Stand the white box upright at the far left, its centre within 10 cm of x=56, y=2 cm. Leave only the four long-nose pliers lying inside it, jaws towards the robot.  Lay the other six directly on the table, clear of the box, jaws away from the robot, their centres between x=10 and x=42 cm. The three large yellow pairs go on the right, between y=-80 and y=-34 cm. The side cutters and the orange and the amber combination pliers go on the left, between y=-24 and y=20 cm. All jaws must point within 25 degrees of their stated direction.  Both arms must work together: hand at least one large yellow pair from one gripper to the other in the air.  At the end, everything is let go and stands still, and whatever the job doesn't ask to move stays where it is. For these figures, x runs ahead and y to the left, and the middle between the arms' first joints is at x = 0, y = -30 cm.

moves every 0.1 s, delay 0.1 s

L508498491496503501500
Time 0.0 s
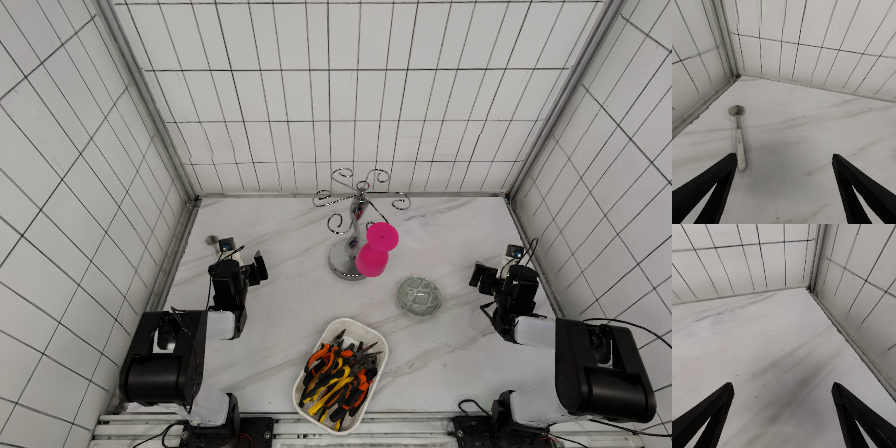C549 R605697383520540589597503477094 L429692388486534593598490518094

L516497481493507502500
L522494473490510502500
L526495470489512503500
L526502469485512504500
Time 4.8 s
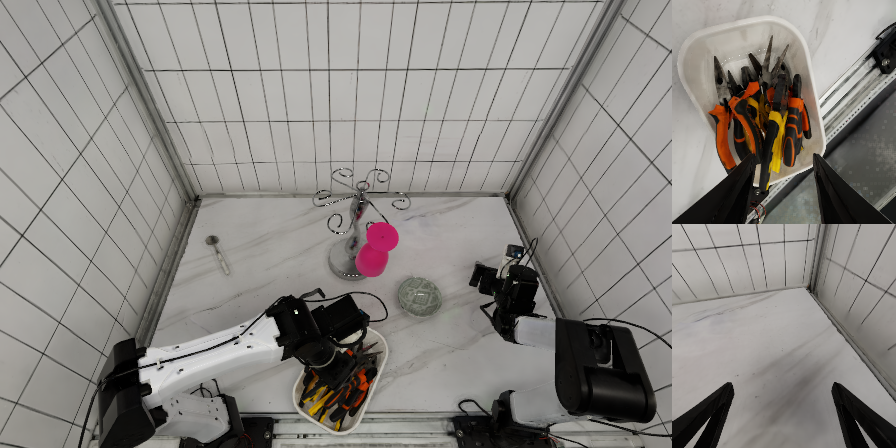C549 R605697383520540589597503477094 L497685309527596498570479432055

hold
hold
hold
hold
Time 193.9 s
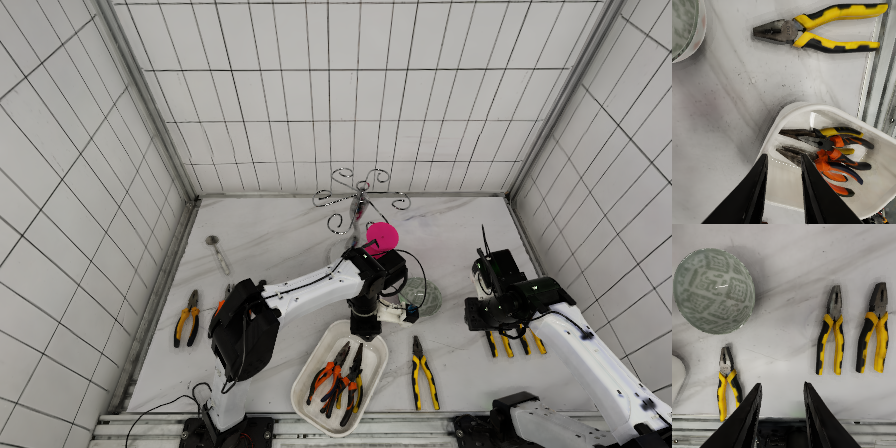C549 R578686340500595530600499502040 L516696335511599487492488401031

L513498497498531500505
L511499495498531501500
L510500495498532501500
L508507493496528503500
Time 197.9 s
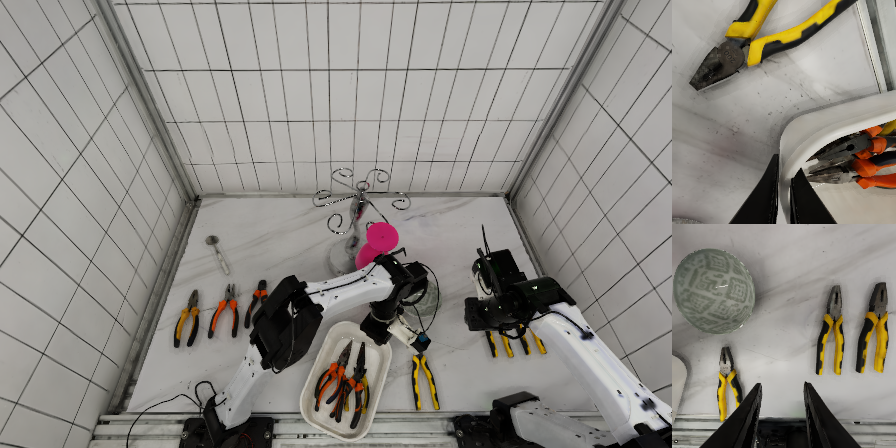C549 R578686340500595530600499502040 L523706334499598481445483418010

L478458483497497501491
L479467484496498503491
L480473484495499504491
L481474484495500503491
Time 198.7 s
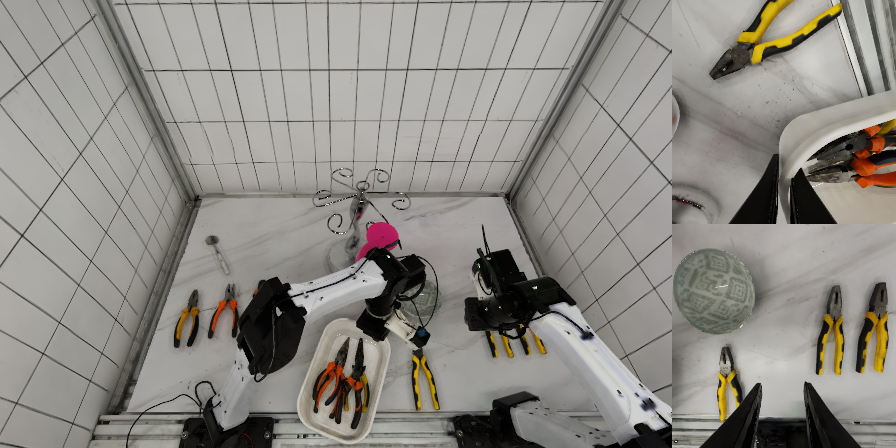C549 R578686340500595530600499502040 L520697333502599484448487416010

L491496490495500503491
L495499493496500502491
L499500497
L501500498
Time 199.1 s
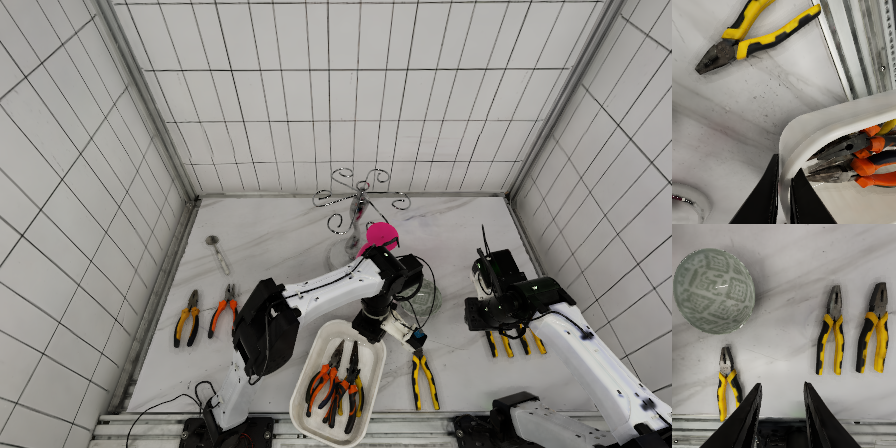C549 R578686340500595530600499502040 L517695330499598480449482416010

hold
hold
hold
hold
hold
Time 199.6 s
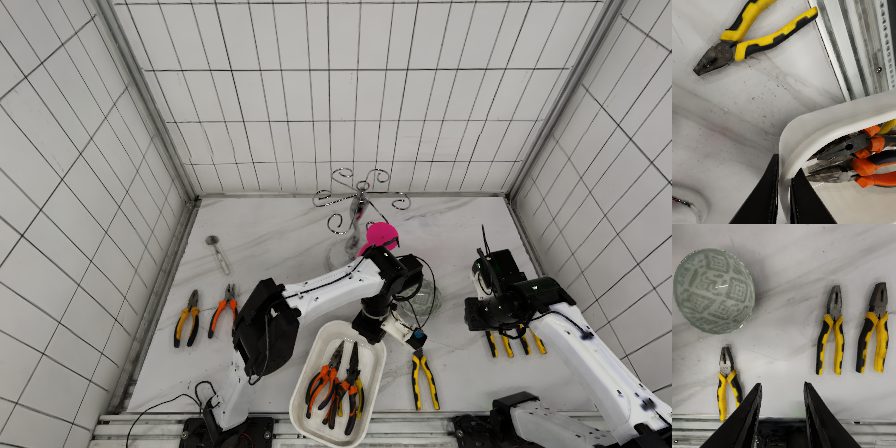C549 R578686340500595530600499502040 L517695330499598479449482416010

hold
L500502500
L500502500
L490502498500492501491
L481502495500484501491
L472502493500476500491
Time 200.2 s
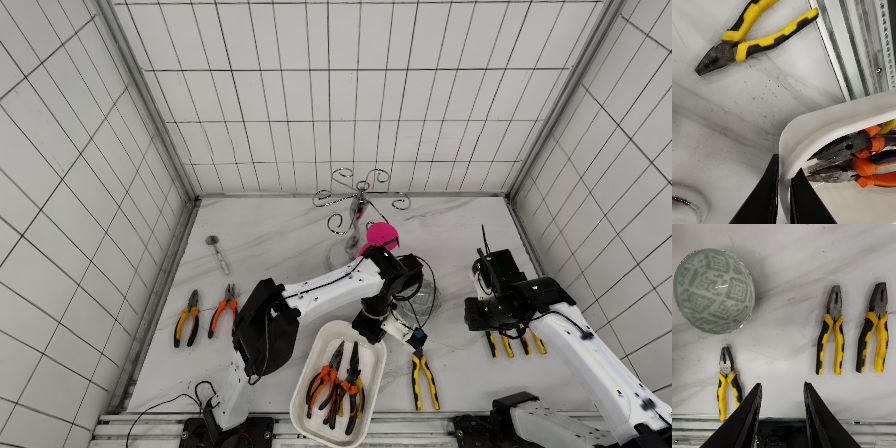C549 R578686340500595530600499502040 L517695330499598479451481415010

L470497496501471499491
L473495502502469497491
L476497505502468496491
L476501508502468496491
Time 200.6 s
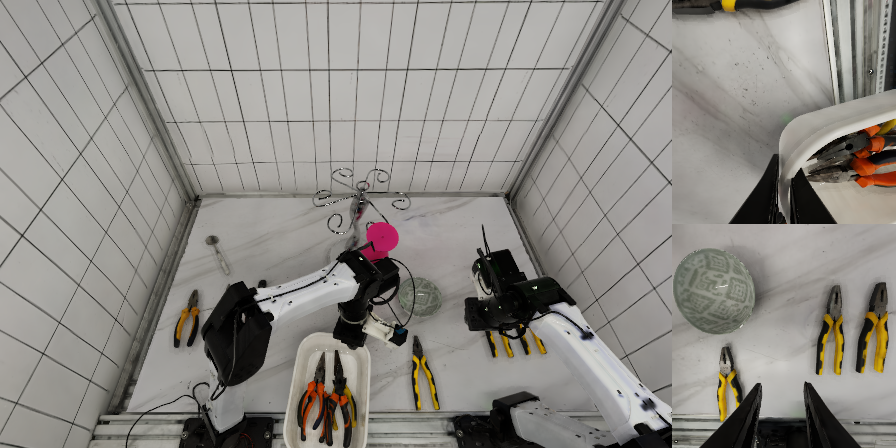C549 R578686340500595530600499502040 L505694327501598479474480406010

L476502509502468496491
L476502511502469496491
L476501514502469496491
L475502517502469495491
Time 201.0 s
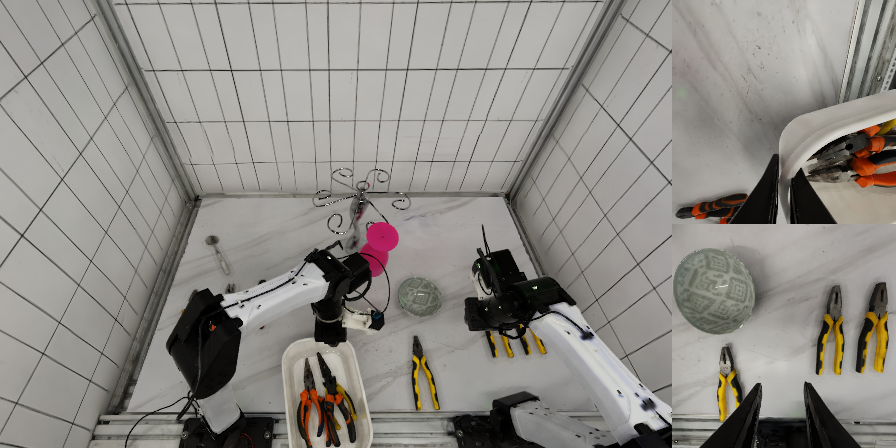C549 R578686340500595530600499502040 L493694328506598481504481402010

L475502519502470495491
L475503521502470495491
L475502522503471495491
L475503524503471495491
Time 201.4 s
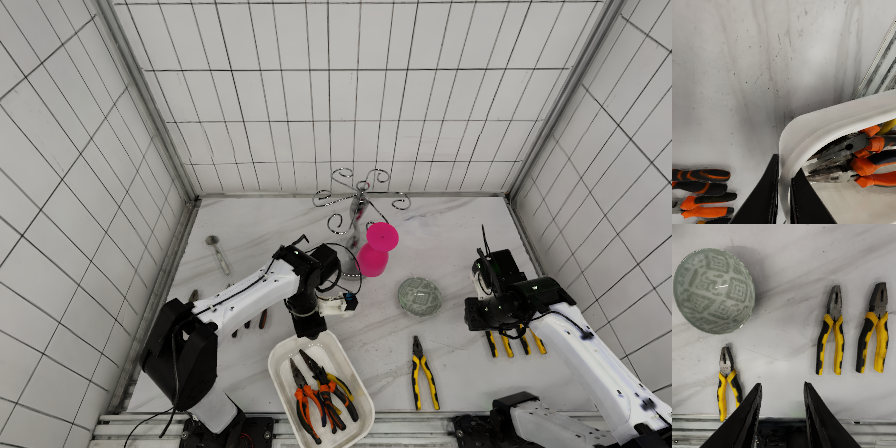C549 R578686340500595530600499502040 L481693333510598484535481408010

L475503525504471495491
L475503527504472495491
L475503529505472495491
L474503531505472495491
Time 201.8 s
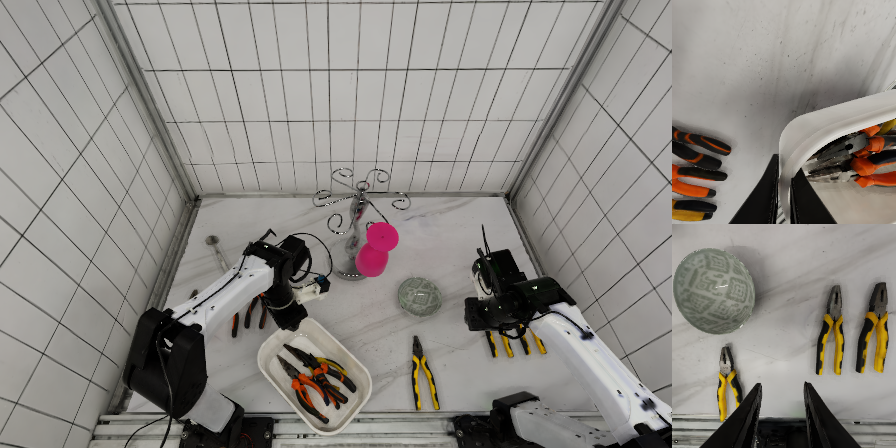C549 R578686340500595530600499502040 L468693338514598487561482423010

L474503532505472496491
L475503533506472496491
L475503535506472496491
L475503537507472496491
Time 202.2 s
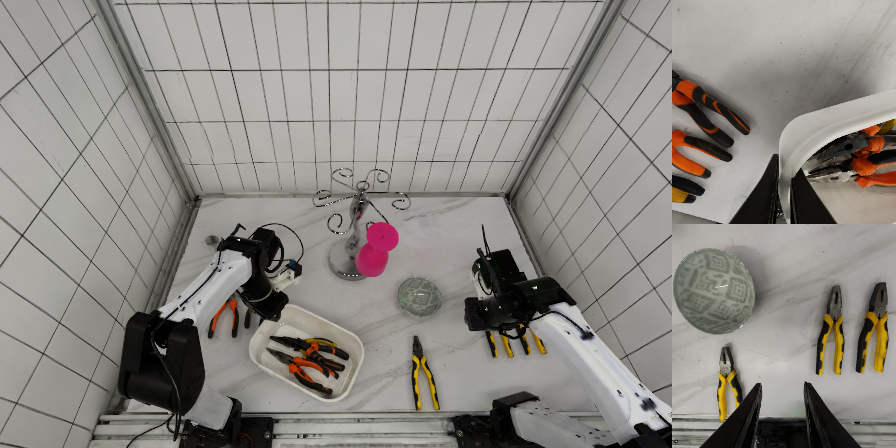C549 R578686340500595530600499502040 L457693343516598491581482444010

L475502540507472497491
L476502543508472497491
L476502547508472498491
L476501549509471498491
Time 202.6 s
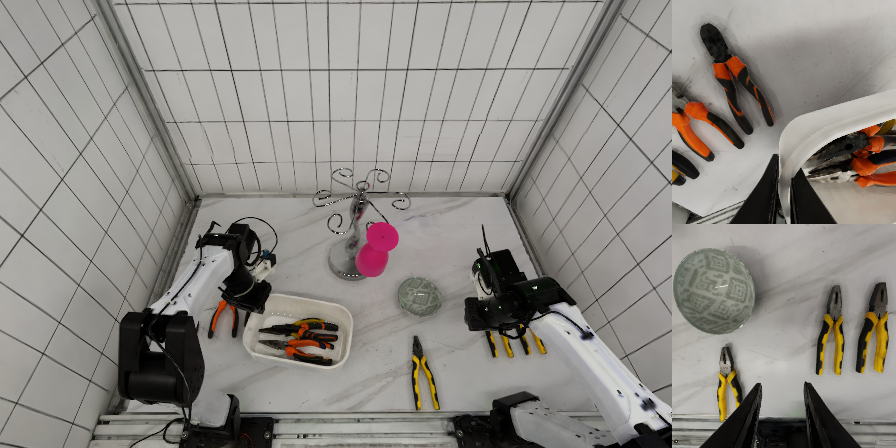C549 R578686340500595530600499502040 L447693348518598495594482470010

L475501551510471499491
L476501552510471500491
L476501553511471500491
L476501555511470501491
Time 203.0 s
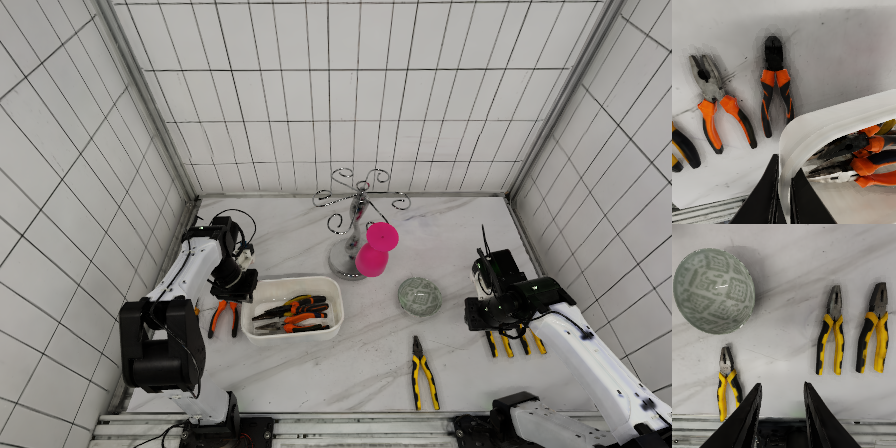C549 R578686340500595530600499502040 L438694355517598499598483498010

L476500557512470501491
L478499559512469501491
L479499561513469502491
L480499562513469502491
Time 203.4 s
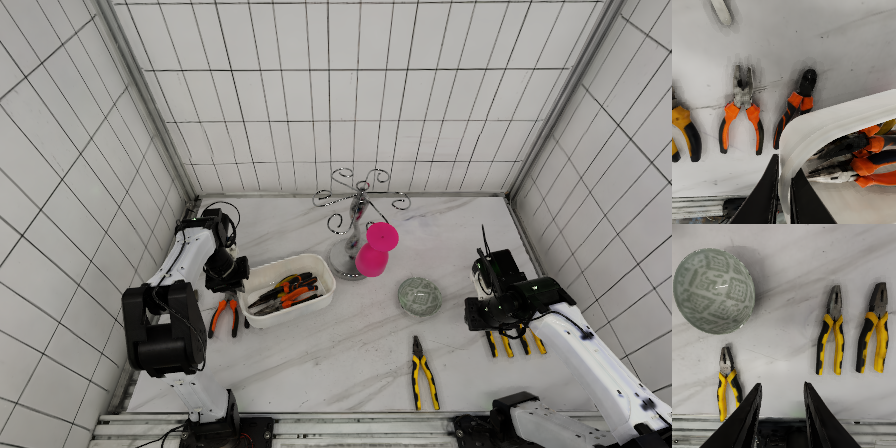C549 R578686340500595530600499502040 L432695363515599501595485527010

L480498562514469503491
L481498563515469503491
L482497563515468503491
L483497563516468504491
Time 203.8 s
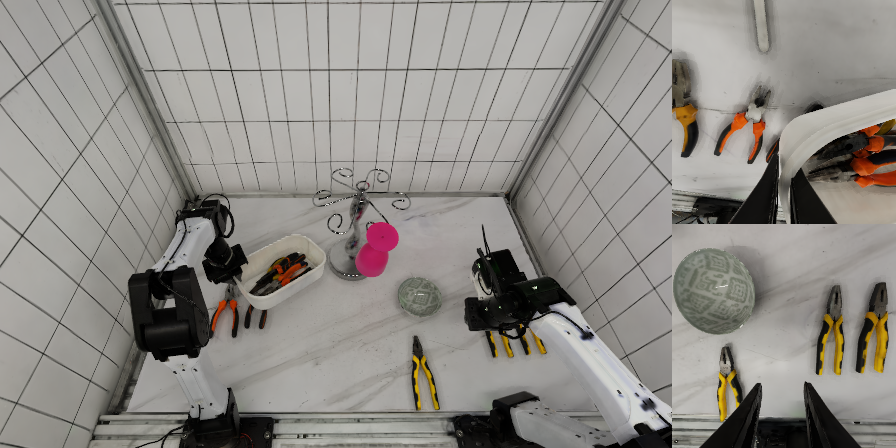C549 R578686340500595530600499502040 L428696371511599502584489553010

L484498564516468504491
L485499563516468505491
L486500564517468505491
L487503564517468506491
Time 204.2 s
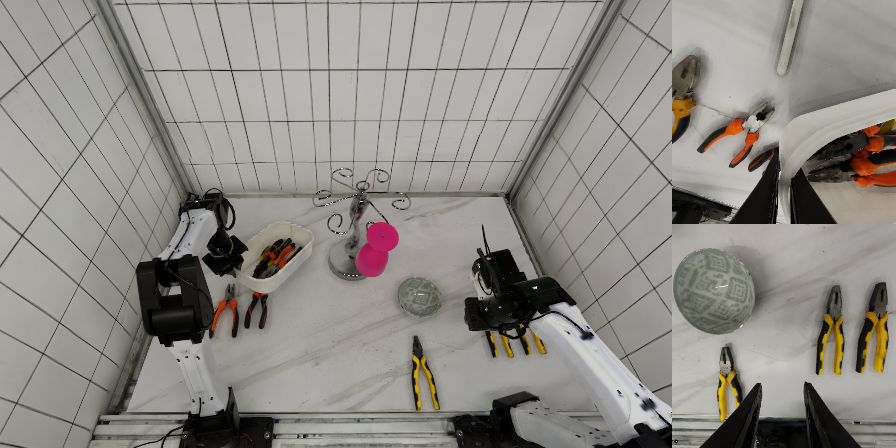C549 R578686340500595530600499502040 L425698378507600502565494576010

L488505565518469506491
L489505557518476506491
L487510552517480507491
L486512548516483508491
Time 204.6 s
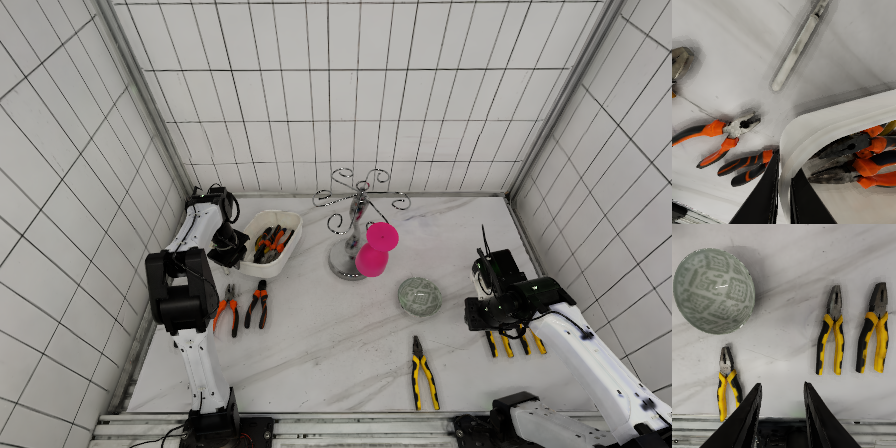C549 R578686340500595530600499502040 L425700385505600504544494589010

L485514547515484508491
L484513545515487509491
L483514542515490509491
L483514538514493509491
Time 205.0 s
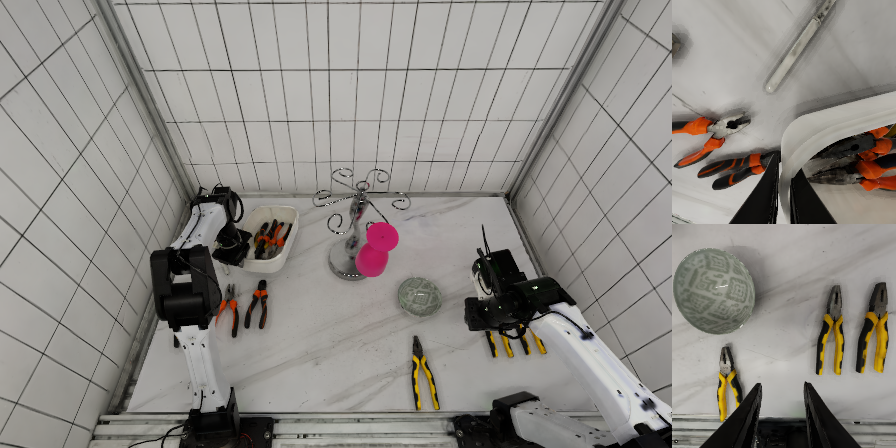C549 R578686340500595530600499502040 L426702388505600505535493593009

L483516536514494509491
L483517535513495509491
L484520534513495509491
L484521533513496508491
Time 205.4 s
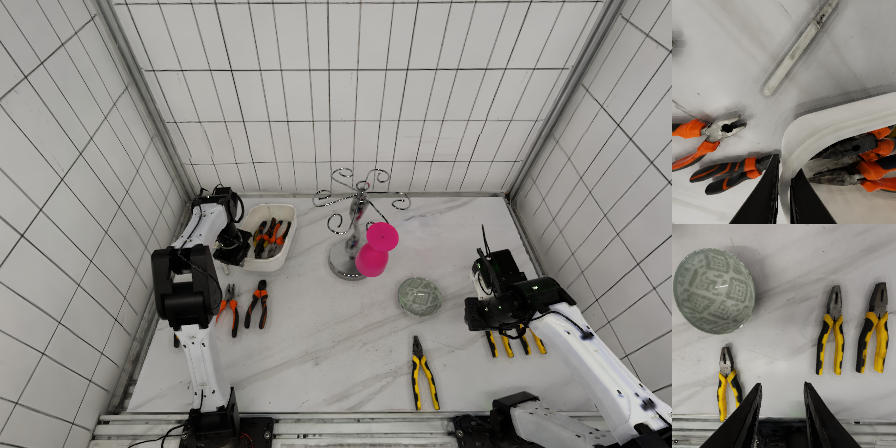C549 R578686340500595530600499502040 L426703389504600507533492594009

L484519532512496508491
L485517531512496508491
L485515530511497508491
L485515529511497508491
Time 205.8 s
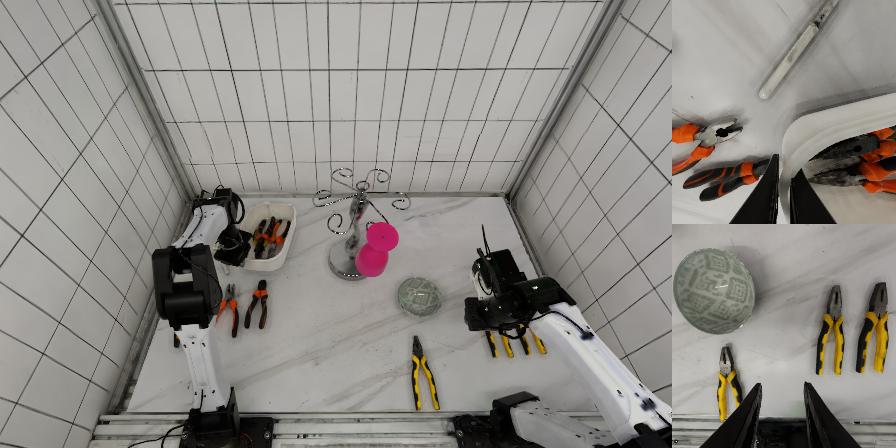C549 R578686340500595530600499502040 L426704390503600508533491594009

L485514529511497508491
L485514529511497508491
L486513528511497507491
L488509526510497506491
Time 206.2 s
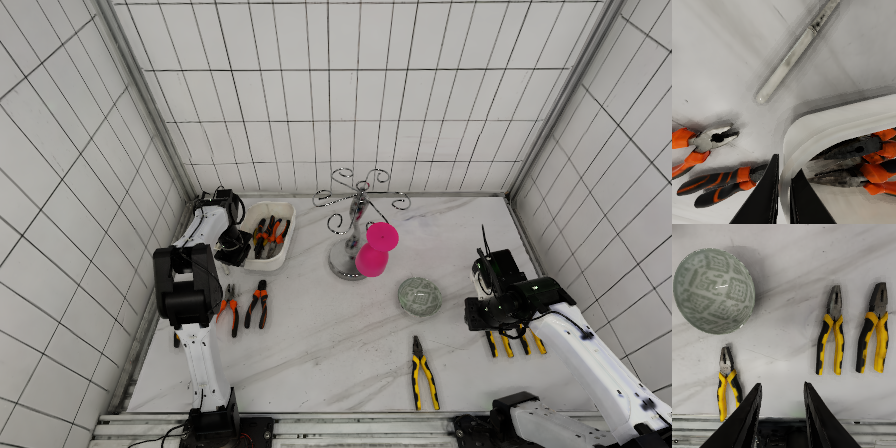C549 R578686340500595530600499502040 L425706391502600509532491594009

L490504523510498505491
L492500520509499504492
L492500519509499503492
L493500519508499503492
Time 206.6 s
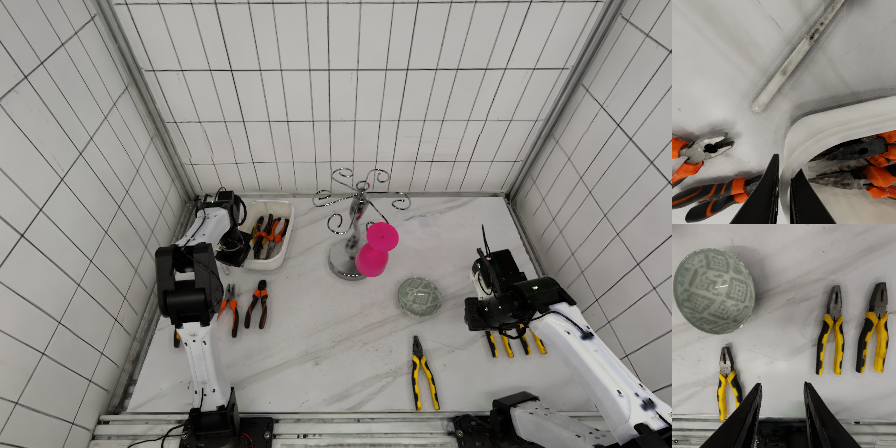C549 R578686340500595530600499502040 L424708392499599510532490594009

L494500518508499502492
L495499518508499502492
L495499517508499501492
L495499517507499501492
